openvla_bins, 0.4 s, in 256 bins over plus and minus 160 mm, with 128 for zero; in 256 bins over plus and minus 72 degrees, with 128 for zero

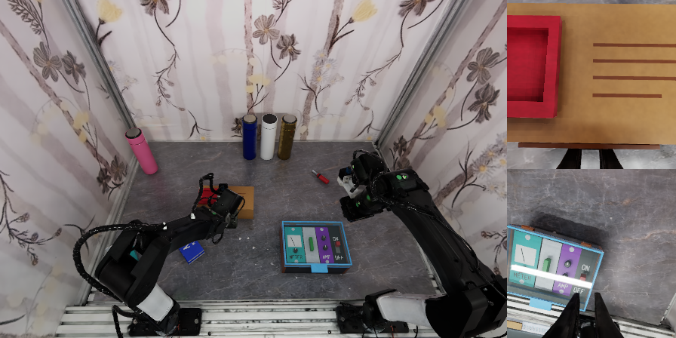R 287 134 759, -8 42 90, 96 -20 18, 16. L -106 172 925, -1 8 100, 100 2 1, 18. Camera 882, 1 -62 -78

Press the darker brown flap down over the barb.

128 128 128 128 128 128 42 128 127 128 128 128 128 41
